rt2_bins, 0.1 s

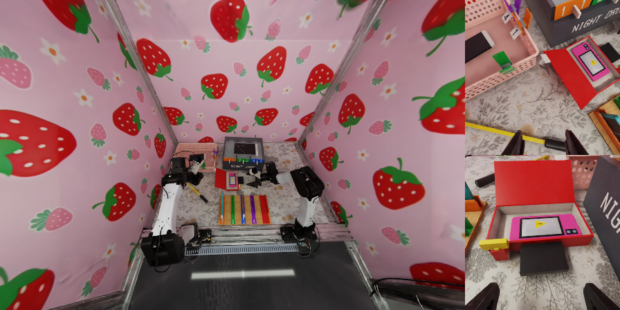R 345 -44 44, 10 92 -38, 99 -11 0, 82. L 291 274 208, 55 -32 -77, -50 -86 0, 40. Camera -119 87 893, 63 -2 -77, -3 -100 0

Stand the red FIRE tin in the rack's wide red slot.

0 128 128 126 127 130 127 30 128 128 128 128 128 128 146
